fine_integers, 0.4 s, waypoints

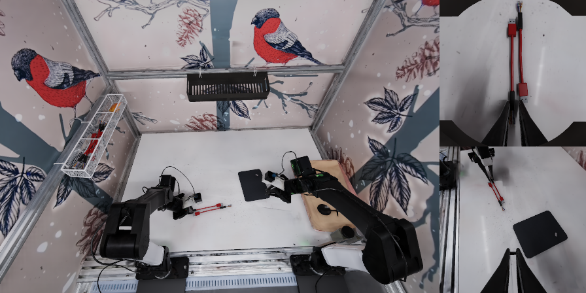R 254 -135 143, 17 68 -71, 97 -26 -1, 12. L 228 215 21, 7 -50 -87, -98 -19 3, 15. Camera -101 73 891, 64 0 -77, -2 -100 -1
25449,-13483,14278,-20166,-15427,-8118,1187,22818,21480,2118,21139,-17388,5433,1546

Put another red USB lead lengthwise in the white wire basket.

25450,-13482,14279,-20166,-15427,-8118,0,23131,21881,1483,21323,-17411,5299,1522
